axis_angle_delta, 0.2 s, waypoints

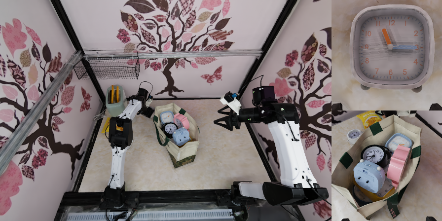R 267 -187 379, 38 73 -57, 86 -51 -7, 70. L 543 201 76, 36 -4 -93, -44 -89 -14, 80. Camera -116 60 891, 64 -1 -77, -2 -100 -1

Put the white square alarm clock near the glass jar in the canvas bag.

right position: 0.0 0.0 0.0; gripper: 7.0
left position: 0.5 -0.2 -3.6; rotation: 0.33 0.94 0.05 1.7; gripper: 8.1
